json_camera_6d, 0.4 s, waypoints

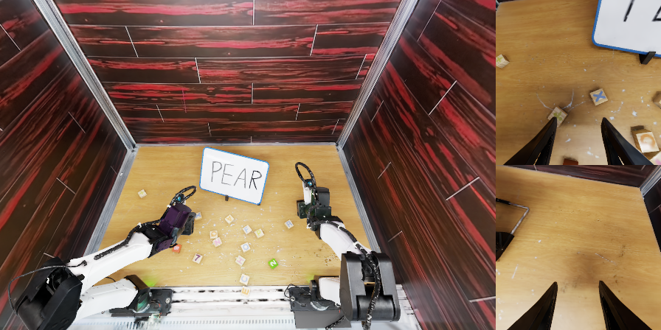R 243 155 920, 0 -13 99, 99 -14 -1, 56. L -258 214 881, -5 -7 100, 100 8 5, 57. Camera 908, 0 -61 -79
{"right": {"position": [0.243, 0.155, 0.920], "rotation": [-0.143, -0.981, -0.131, 0.990, -0.143, -0.015], "gripper": 0.056}, "left": {"position": [-0.258, 0.214, 0.881], "rotation": [0.084, -0.994, -0.064, 0.995, 0.080, 0.055], "gripper": 0.057}}

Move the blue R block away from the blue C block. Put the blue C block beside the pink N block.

{"right": {"position": [0.211, 0.185, 0.904], "rotation": [-0.355, -0.898, 0.259, 0.935, -0.342, 0.094], "gripper": 0.045}, "left": {"position": [-0.138, 0.303, 0.819], "rotation": [0.217, -0.923, 0.318, 0.974, 0.225, -0.011], "gripper": 0.045}}
